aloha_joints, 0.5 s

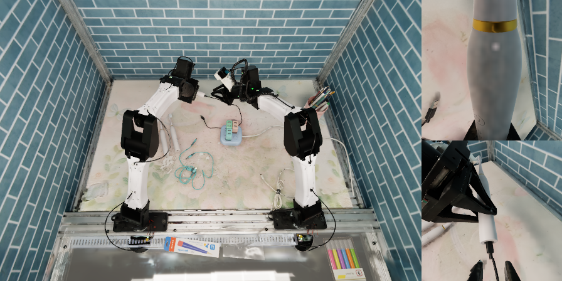R joints 21 128 100 -4 -42 -18, 515 13 163, 35 84 -41, 91 -42 -8, 21. L joints -19 127 111 -36 3 -85, 541 105 136, 56 -26 -79, 71 -34 61, 23. Camera -157 50 930, 49 -2 -87, -2 -100 1
[-0.328, 2.218, 1.942, -0.634, 0.060, -1.487, 0.25, 0.372, 2.238, 1.745, -0.074, -0.726, -0.314, 0.22]

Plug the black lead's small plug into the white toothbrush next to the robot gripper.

[-0.300, 2.344, 2.077, -0.730, 0.082, -1.601, 0.00, 0.410, 2.037, 1.578, -0.225, -0.358, -0.082, 0.29]
